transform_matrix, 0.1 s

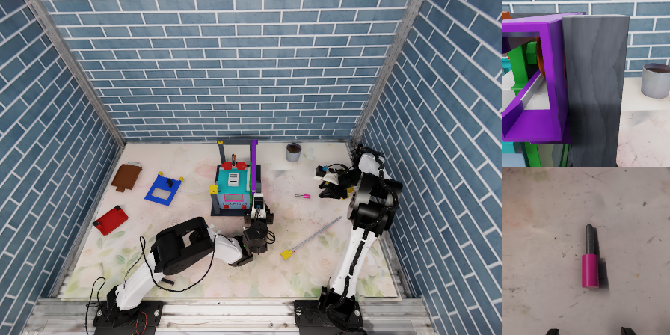R 409 -354 66, 11 62 -78, 98 -18 -1, 39. L 355 -101 101, 100 -2 0, -2 -100 0, 18. Camera -120 -86 875, 63 1 -78, 0 -100 -2
right matrix: 0.144 0.984 0.107 0.409 0.764 -0.179 0.620 -0.354 0.629 -0.007 -0.777 0.066; gripper: 0.039
left matrix: -0.004 -0.018 1.000 0.355 0.001 -1.000 -0.018 -0.101 1.000 0.001 0.004 0.101; gripper: 0.018

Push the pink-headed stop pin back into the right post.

right matrix: 0.144 0.984 0.106 0.409 0.765 -0.178 0.619 -0.354 0.628 -0.007 -0.778 0.065; gripper: 0.040
left matrix: 0.004 -0.052 0.999 0.329 -0.003 -0.999 -0.052 -0.099 1.000 -0.003 -0.004 0.101; gripper: 0.000
